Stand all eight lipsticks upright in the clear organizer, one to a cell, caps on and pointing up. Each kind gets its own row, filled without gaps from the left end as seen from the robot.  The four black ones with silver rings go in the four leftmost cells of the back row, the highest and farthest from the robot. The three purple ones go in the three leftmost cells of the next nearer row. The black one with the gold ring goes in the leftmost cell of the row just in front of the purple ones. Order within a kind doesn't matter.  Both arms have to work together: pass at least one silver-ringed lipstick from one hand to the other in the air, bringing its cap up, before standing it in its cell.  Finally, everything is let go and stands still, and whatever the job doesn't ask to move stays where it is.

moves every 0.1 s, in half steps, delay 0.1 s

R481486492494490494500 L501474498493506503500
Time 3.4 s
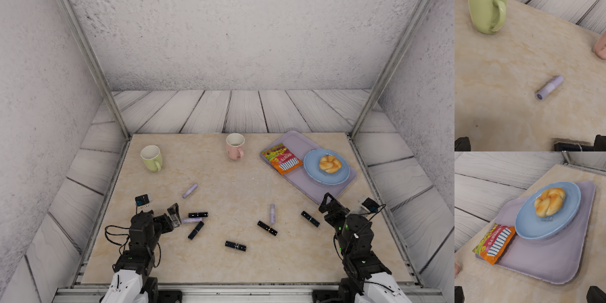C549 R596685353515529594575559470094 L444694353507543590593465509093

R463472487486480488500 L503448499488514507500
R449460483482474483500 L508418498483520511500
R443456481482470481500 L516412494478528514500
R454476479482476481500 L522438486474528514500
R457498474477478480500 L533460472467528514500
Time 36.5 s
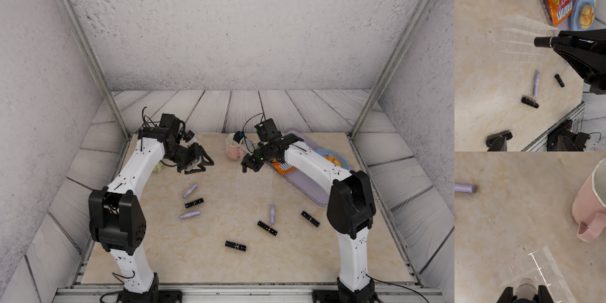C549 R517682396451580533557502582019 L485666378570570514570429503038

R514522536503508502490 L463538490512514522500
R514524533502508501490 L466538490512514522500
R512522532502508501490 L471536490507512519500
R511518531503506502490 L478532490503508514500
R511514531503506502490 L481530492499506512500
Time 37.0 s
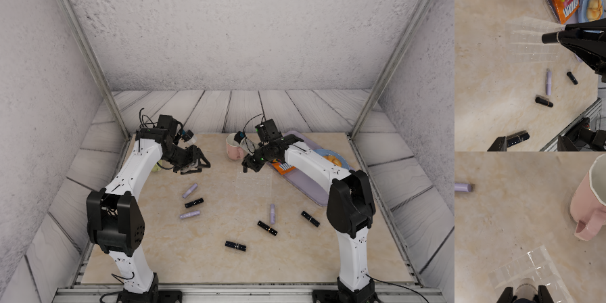C549 R518683397451580533558502582019 L481667377567573516574433493038

R509514530503506502490 L483530493498504511500
R509512530503506502490 L483528493498502511500
R509512530503506502490 L483528493497502512500
R509512530503506502490 L483528493497502512500
R509512530503506502490 L484528494497502512500
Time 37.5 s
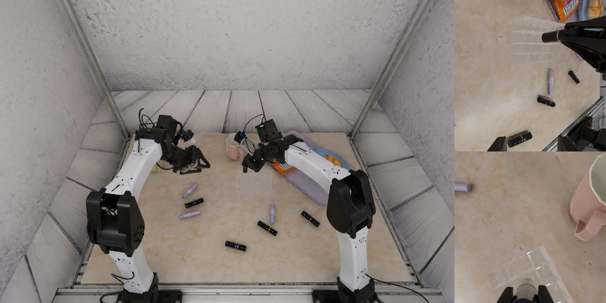C549 R518684397451580534558502581019 L481668377566573515575434491038

R508512524502506501490 L484528494496502509500
R503506517 L484526494496502509500
R499496509 L484526494496502509500
R498490506 L484526494496500509500
R498490506 L486526496496500509500
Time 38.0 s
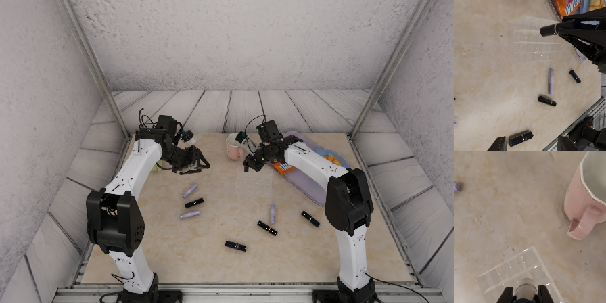C549 R519686400451580534559502580019 L481668377566573515575434491038

R498490506 L486526496496500509500
R498490506 L486526496496500509500
R498490506 L486526496496500509500
R498490506 L486526496496500509500
R498490506 L487524494497502508500
R498490506 L491520496498502506500
R498490506 L492512497
R498490506 L496508499
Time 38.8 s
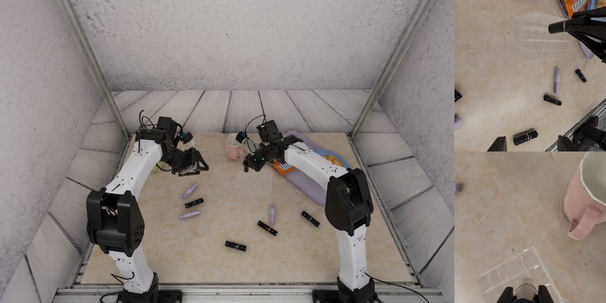C549 R519686400451580534560502580019 L480670377564575515577437491038

R498490506 L497508498
R499492504 L498506499
L498506499
L498504499
L498506499
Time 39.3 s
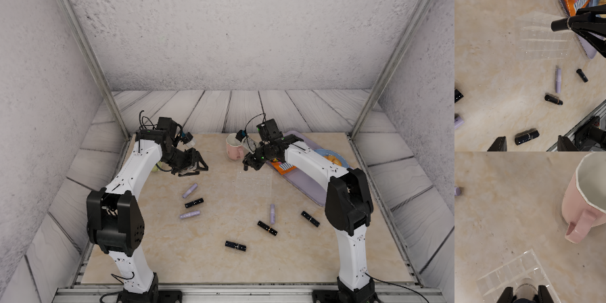C549 R519685401451580535560502580019 L479670377564576515577437491038

R502508504 L492520497504514508500
R503514507503502499490 L484534494511526517500
R503518507503502502490 L478548490516536523500
R504522508 L473558490517542525500
R507528504502502501490 L472566488516544527500
R507524504 L472568491516546527500
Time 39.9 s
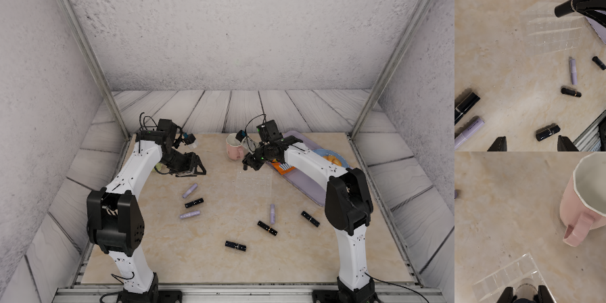C549 R519686402450578537560501580019 L477674375559580513580446473038

R506524502 L476572493516546527500
R506520499 L479576496516548527500
R504518498 L482576498517548528500
R506520494 L487574501519548529500
R506520494 L491574503520548528500
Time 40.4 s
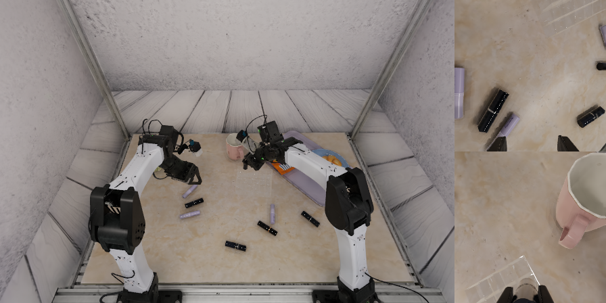C549 R519687403449577539561500579019 L472683374548587509576463447038

R504520493 L495572504520550528500
R504520493 L497574505520550528500
R504520493 L497574508520548528500
R504520493 L497574508518548527500
R504520493 L496572509520548528500
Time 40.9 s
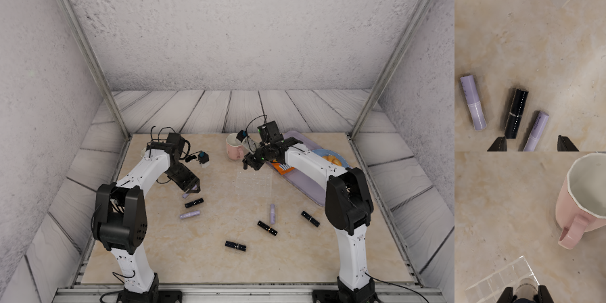C549 R519687403449577539561500579019 L471693373536593509562483423038

R504518493 L496570509517544525500
R503512495 L499566509514538522500
R501504498 L501560510512532518500
L502554508507522512500
L503548507502512508500
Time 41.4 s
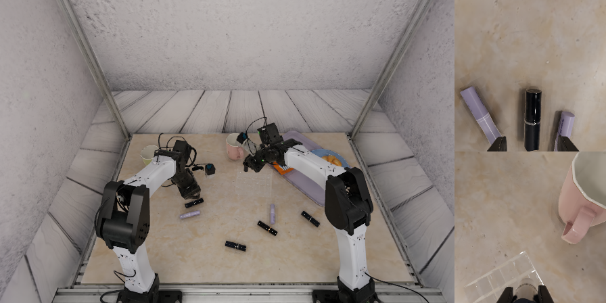C549 R519689402450578538561501579019 L470702374527596512543499410038

L504544505499508504500
L506542502498504503500
L506542499496504502500
L506544499496504502500
L507540497496502502500
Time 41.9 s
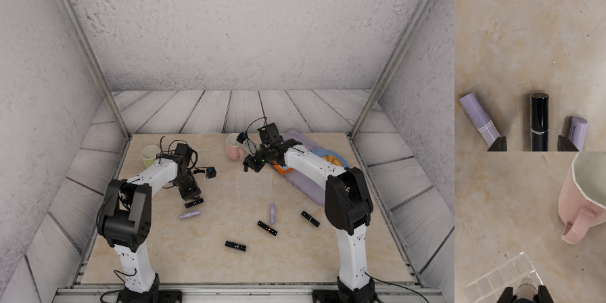C549 R519689402450578538561501579019 L470706375525596514541503409038

L507534497493502503500
L507528497493502503500
L507524497494502501500
L506520499
L506520499
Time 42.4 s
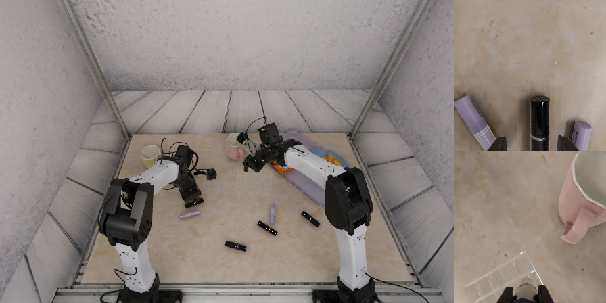C549 R519689402450578538561501579019 L470708375525596514540503408038

L505520496494502501500
L505520496494502501500
L505520496494502501500
L505520496494502501500
L505520496494502501500
L505518496494502501500
L504512498
L503504499
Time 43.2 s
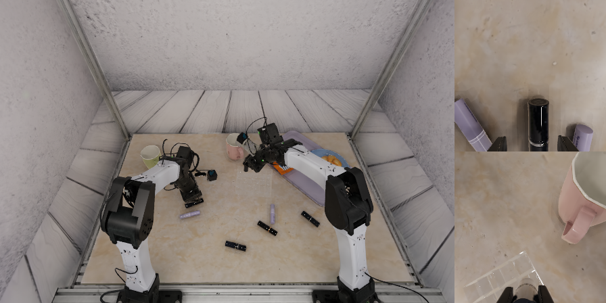C549 R519689402450578538561501579019 L470711374525596512540501408038

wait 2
R503502499
R503506499
R503508502
R502504504
R502502508504500501490
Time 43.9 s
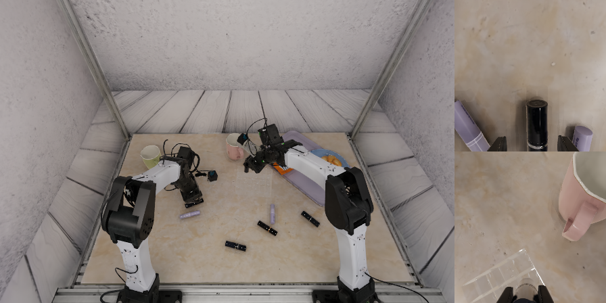C549 R520691402450578538561501579019 L471711374524596511539501408038

R501504510506500502490
R500504507
R501502506
R501506503
R501510503500500500490
